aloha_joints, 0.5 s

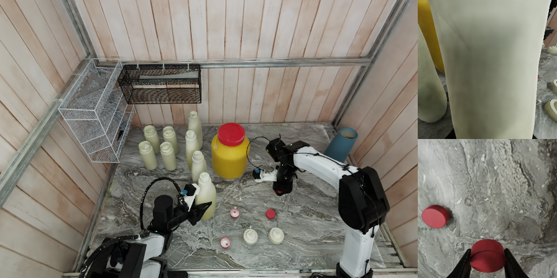R joints 27 113 87 -64 0 -50, 328 -144 67, -2 -1 -100, 97 -24 -2, 38. L joints -9 69 4 46 39 4, 258 154 105, 62 -75 -25, -74 -66 14, 44. Camera -139 101 911, 66 4 -75, 3 -100 -3
[-0.160, 1.208, 0.075, 0.803, 0.682, 0.069, 0.47, 0.464, 1.978, 1.516, -1.122, 0.008, -0.874, 0.41]

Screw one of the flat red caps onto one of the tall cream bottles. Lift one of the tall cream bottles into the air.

[-0.168, 1.150, 0.115, 0.896, 0.690, 0.059, 0.00, 0.465, 1.947, 1.540, -1.143, 0.013, -0.875, 0.00]
